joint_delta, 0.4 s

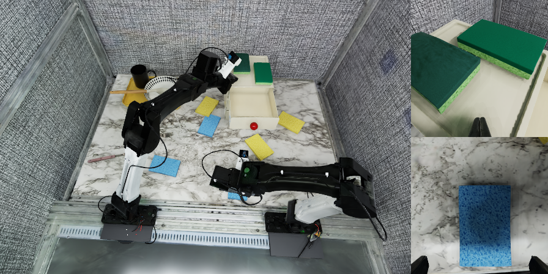R joints 76 78 49 -56 23 81, 120 -98 89, 41 -2 -91, -9 -100 -2, 91. L joints -31 126 112 -12 21 11, 508 -78 238, 53 -74 -42, -82 -58 -2, 0. Camera -200 6 900, 54 3 -84, 5 -100 0

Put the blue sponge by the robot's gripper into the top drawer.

R500499495494498495501 L499504497483494499500
